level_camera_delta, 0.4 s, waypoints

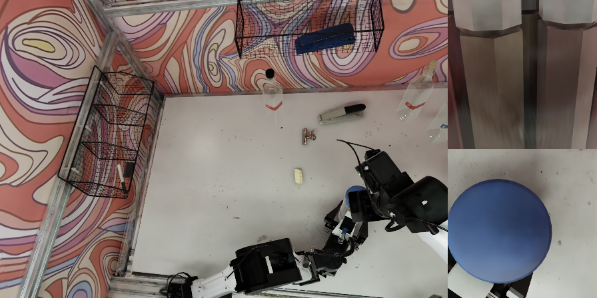R 188 797 228, -4 95 30, 100 2 9, 88. L 174 983 263, 53 2 85, 85 2 -53, 74. Camera 1064, -19 88 45, 98 21 0

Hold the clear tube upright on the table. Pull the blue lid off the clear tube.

R489500496498503497499 L500498501500500500501
